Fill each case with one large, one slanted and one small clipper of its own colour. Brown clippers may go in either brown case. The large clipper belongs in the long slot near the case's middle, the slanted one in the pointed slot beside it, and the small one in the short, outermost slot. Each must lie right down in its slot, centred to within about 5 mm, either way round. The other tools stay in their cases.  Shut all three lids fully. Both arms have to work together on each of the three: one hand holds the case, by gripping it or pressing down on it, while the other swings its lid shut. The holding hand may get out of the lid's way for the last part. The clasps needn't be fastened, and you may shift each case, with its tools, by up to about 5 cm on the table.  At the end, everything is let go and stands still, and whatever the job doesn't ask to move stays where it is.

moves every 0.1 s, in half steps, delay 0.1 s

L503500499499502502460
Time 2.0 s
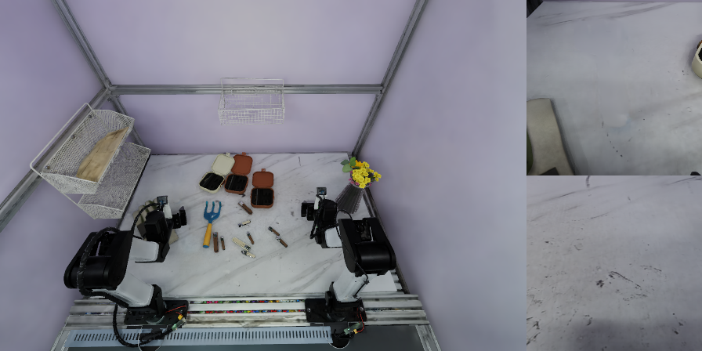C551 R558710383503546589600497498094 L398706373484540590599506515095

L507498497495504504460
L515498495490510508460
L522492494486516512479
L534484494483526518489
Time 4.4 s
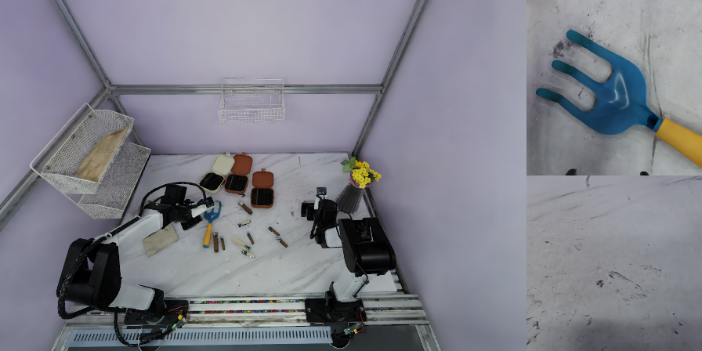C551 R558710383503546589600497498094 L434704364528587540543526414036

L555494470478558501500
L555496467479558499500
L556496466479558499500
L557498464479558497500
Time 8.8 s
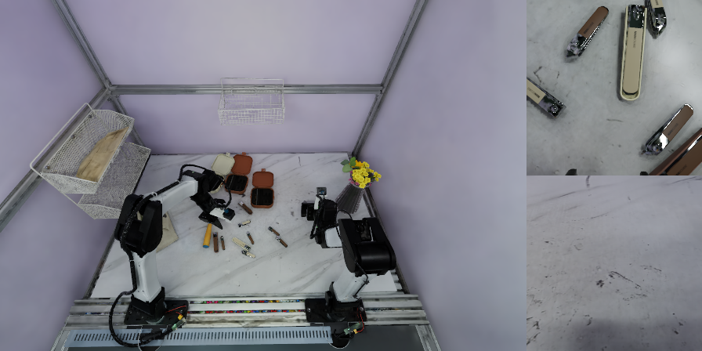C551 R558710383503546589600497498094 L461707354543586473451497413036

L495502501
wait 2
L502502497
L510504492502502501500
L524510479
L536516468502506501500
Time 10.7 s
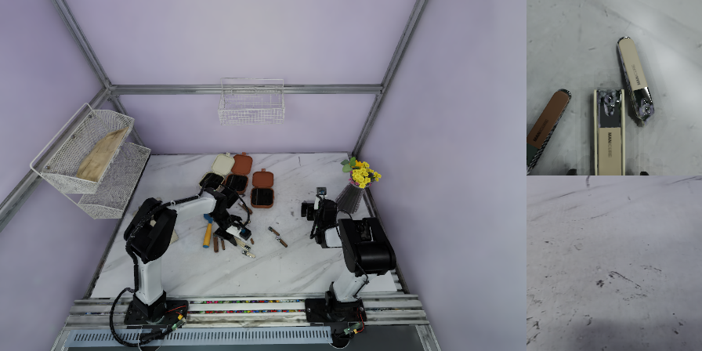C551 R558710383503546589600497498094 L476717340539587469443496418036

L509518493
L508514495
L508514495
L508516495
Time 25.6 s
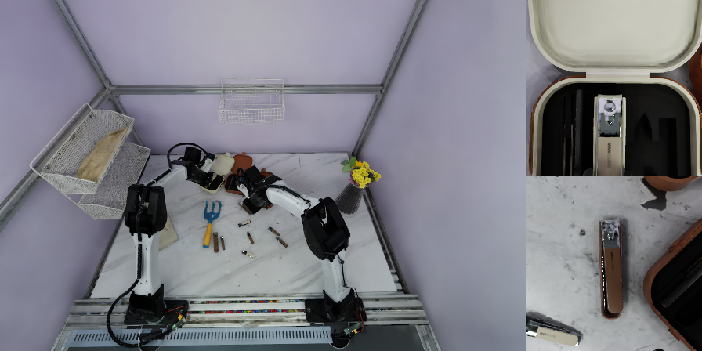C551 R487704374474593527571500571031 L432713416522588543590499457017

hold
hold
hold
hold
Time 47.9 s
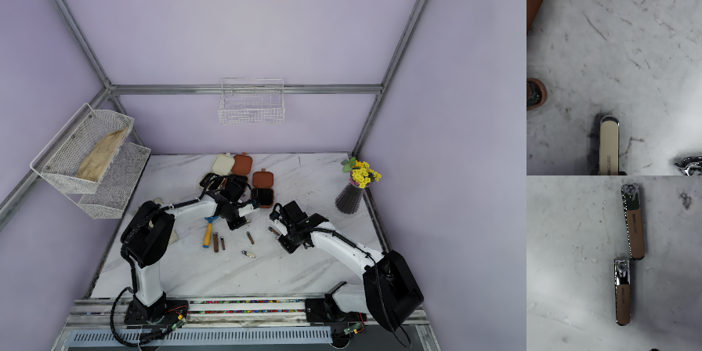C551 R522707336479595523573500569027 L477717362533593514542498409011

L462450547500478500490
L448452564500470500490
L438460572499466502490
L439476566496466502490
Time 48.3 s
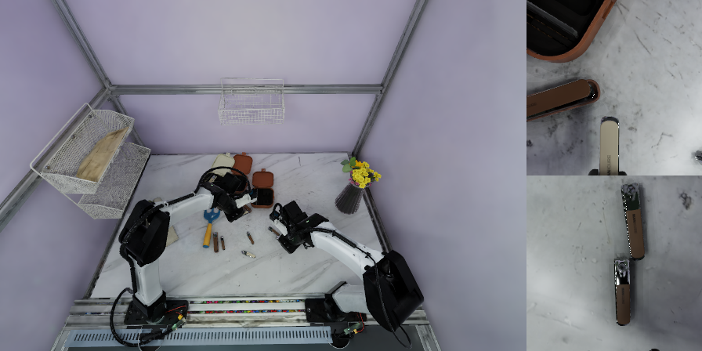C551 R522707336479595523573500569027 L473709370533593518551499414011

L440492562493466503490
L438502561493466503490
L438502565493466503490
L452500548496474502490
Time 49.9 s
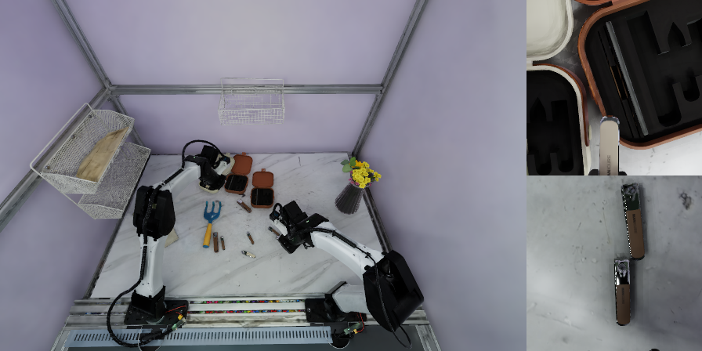C551 R522707336479595523573500569027 L448708406520593531587498450011

L470510519499490502490
L472510516499490502490
L473508514499492502490
L474510517499492502490
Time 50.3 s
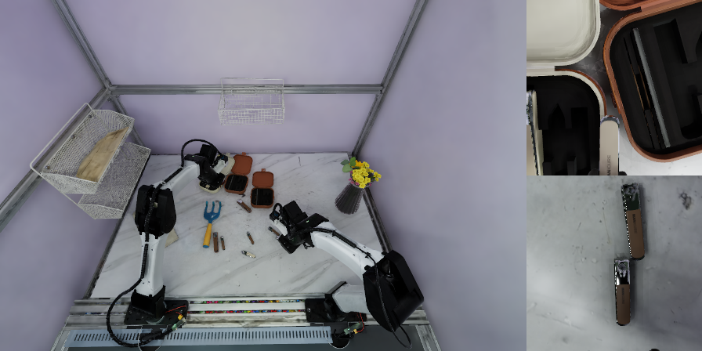C551 R522707336479595523573500569027 L445710409518593531588498453011

L475510515497492501490
L475512511497494501490
L478512506
L480510502
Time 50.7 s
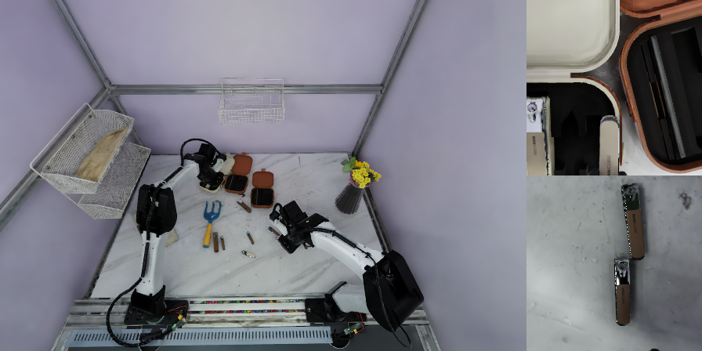C551 R522707336479595523573500569027 L444710411518593532589498455011

L483510501
L486510501
L486510501
L485508502
L486510501
L487508502
L491506499
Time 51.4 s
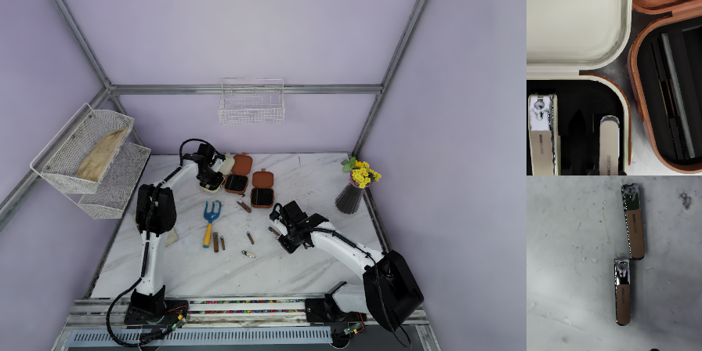C551 R522707336479595523573500569027 L442711411517593531590498456011

L498504499
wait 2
R499506506 L501504498
R495512509498498499500 L498508499
R490524517498496499500 L498512499
R483538525498492499500 L498516499
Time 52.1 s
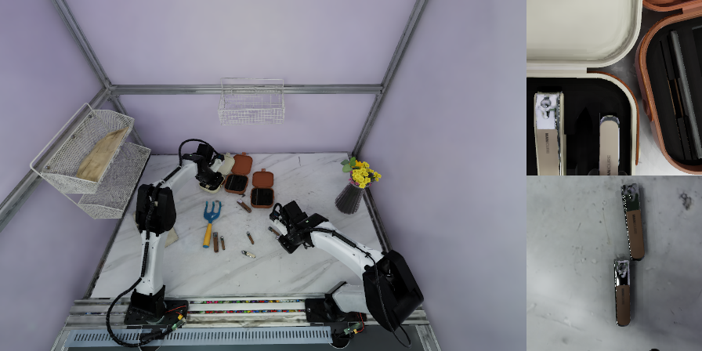C551 R521707336479595522573500569027 L441712412517593531590498457011

R481542528500492500500 L498516499
R481538528503492502500 L497514501
R483530525504492505500 L497510501
R487522518502492504500 L499508502
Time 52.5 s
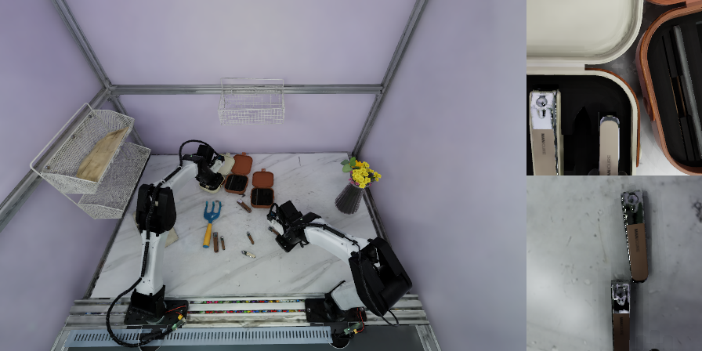C551 R520713339480596521572500570027 L441713411517594531590498457011

R490520513501494503500 L497508501
R491522507501494503500 L498506503
R492524505499494502500 L499504502
R495526501 L499500502
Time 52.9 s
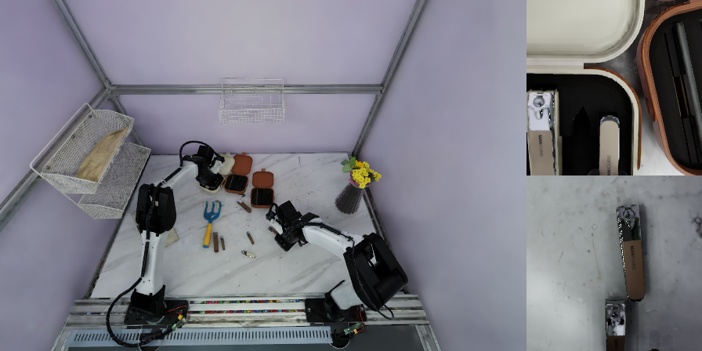C551 R519715341479595522571499570027 L441714411517594531590498457011

R493524503
R495520501
R495518501
R496516500
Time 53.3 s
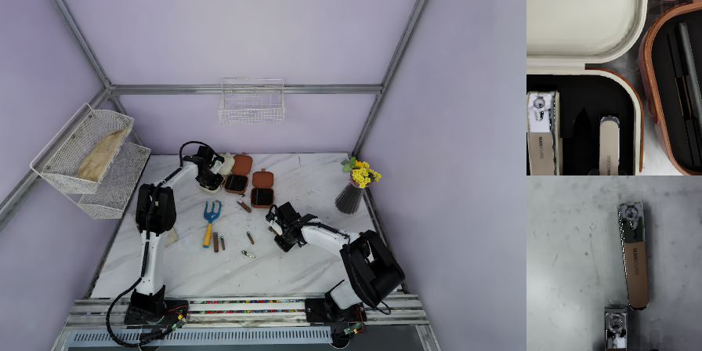C551 R519718341480595522571499570027 L441714411517594531590498457011

R496516500
R496514500
R496512500
R497510498
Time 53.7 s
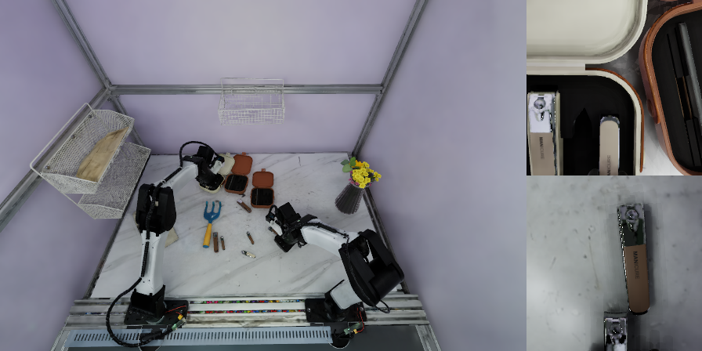C551 R519718341479595522571499570027 L441714411517594531590498457011

R497510498
R497508498
R499508497
R500508496
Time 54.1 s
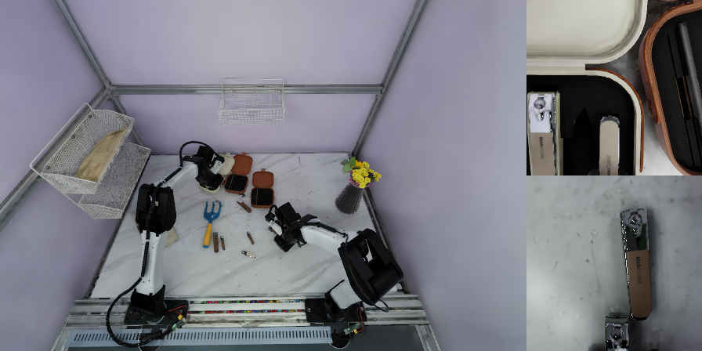C551 R518719341478595522570500572027 L441714411517594531590498457011

R500508496
R501508494
R503502495
R503498495 L500500500
R503494495 L500502500
R503488495 L500504500
R503490495 L500506500
R503490495 L499506502
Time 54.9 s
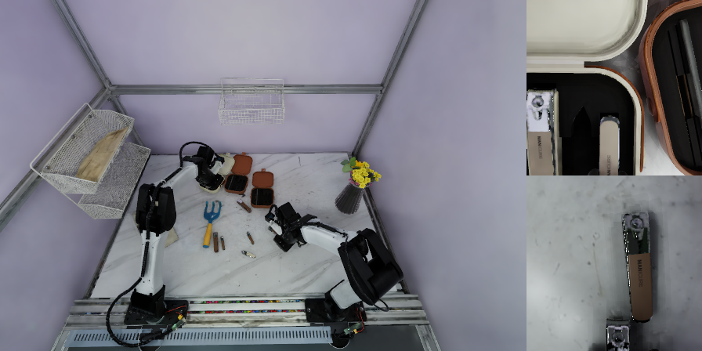C551 R518719342478595522569500572027 L441715411517594530590498457011

R502490497 L501504503
R502490497
R502490497 L500498504
R501490498 L501500503
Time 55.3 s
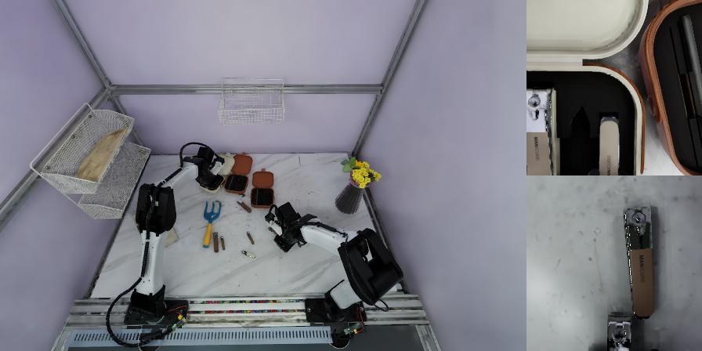C551 R518719341478595520569500572027 L441716411517594530590498457011

R498490503
R496490507
R495490509
R496492507
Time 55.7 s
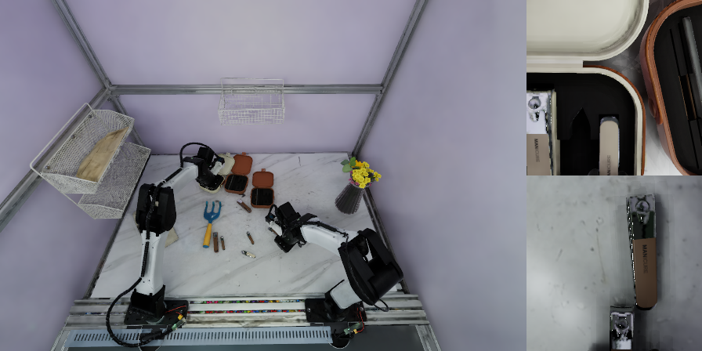C551 R519718340479596519569501572027 L441716411517594531590498457011

R497492505
R497494505
R498496503
R498498503
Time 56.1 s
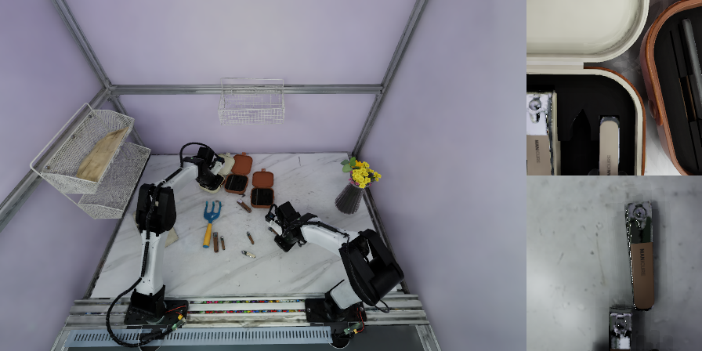C551 R519718341479596520569501572027 L441716411517594531590498457011

hold
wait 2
R499498502502500501472 L500498500497500501514
R499498502502500501472 L500498500497500501506
R499500502502500501490
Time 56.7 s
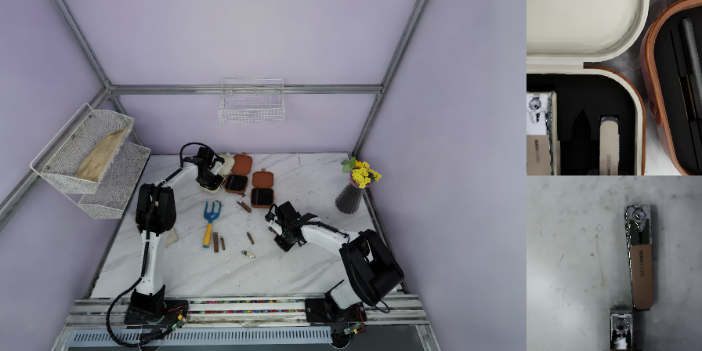C551 R518717341478596520569500572010 L441716411517594531590498457016

R500502500500500500490
R501502498500500500490
hold
L500508500
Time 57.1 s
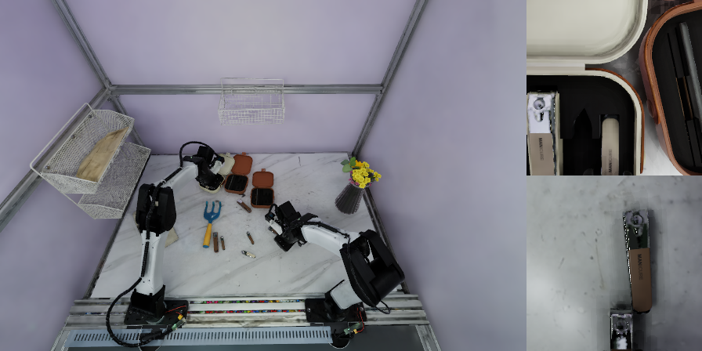C551 R518717341478595521569500572010 L441714411517594531590498457017

R501502498 L499510497
R502502497 L499508497
L499496497
L500486500
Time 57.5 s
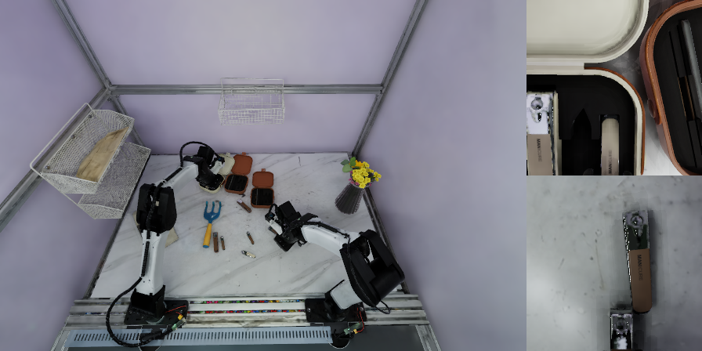C551 R518717341478595521569500572010 L441715411516594530590498457017

R502498497 L502470497500502500500
R502492497 L504458493503504499500
R500478500 L509452477500512500500
R502466501498504499490 L516442461500518500500
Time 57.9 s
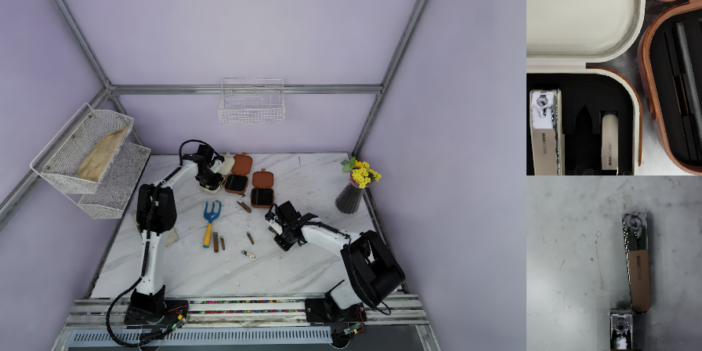C551 R518716341478595522569500572010 L441713411516594529590498456017

R495450516497510498490 L528432442502530501500
R491440530497516498490 L537422427504538498500
R496456523497514498490 L534434439505532496500
R499470529491522495490 L543450432503538495500
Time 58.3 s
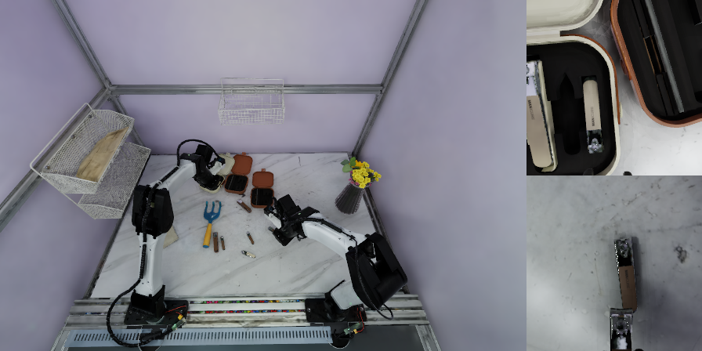C551 R516708345476594524571500571010 L441708404517595525585499447017

R503482534486530492490 L544466423502542497500
R501484538489530491490 L537476427500536496500
R497486552491536492490 L543468428503540495500
R497492559491542492490 L546462427507542492500
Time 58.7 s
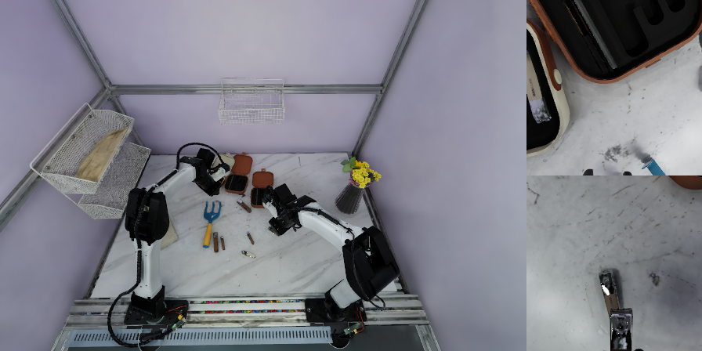C551 R513702351478594525577501563010 L446707394521596519574497433017

R497500556491540492490 L541466436507538492500
R497502563492544493490 L544468431508542491500
R497506568491548492490 L547470430508544491500
R496506561492542493490 L539476435505538491500
